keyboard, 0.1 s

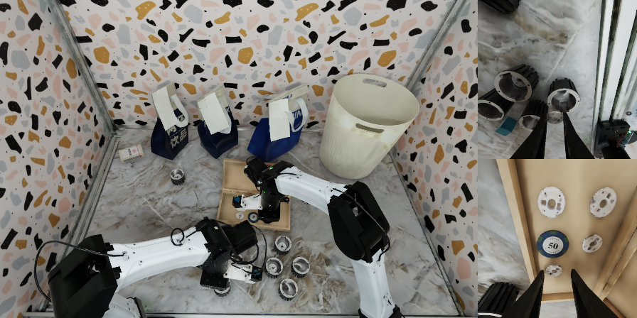R 109 846 444, 1 100 6, 11 -6 99, 42. L -42 806 238, 1 100 1, -15 1 -99, 24. Camera 868, 1 78 63, 100 -2 0

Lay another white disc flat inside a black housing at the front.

L> d1 f1 s2 x11
